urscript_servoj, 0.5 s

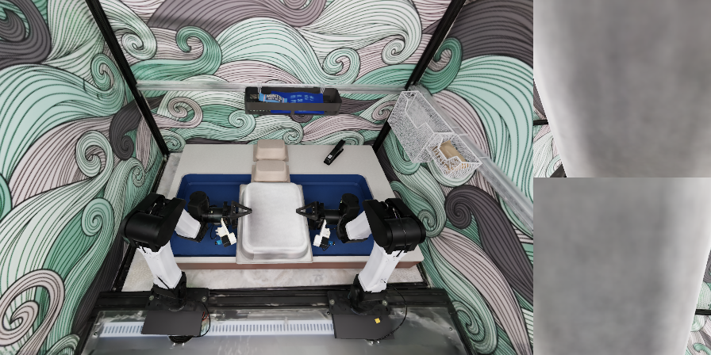R joints 6 106 25 69 -81 -104, 268 -107 137, 5 100 -3, -4 4 100, 64. L joints -12 104 24 70 75 102, 260 81 144, 5 -100 -4, 5 4 -100, 61. Camera -142 21 857, 63 -1 -77, 2 -100 2
servoj([0.1092, 1.8434, 0.4326, 1.1958, -1.4080, -1.8182]) # right
rq_move(77) # right
servoj([-0.2091, 1.8110, 0.4184, 1.2259, 1.3055, 1.7767]) # left
rq_move(85) # left

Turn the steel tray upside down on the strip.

servoj([0.1058, 1.9224, 0.4310, 1.2273, -1.4650, -1.8239]) # right
rq_move(198) # right
servoj([-0.2055, 1.9124, 0.4124, 1.2735, 1.3357, 1.7872]) # left
rq_move(205) # left
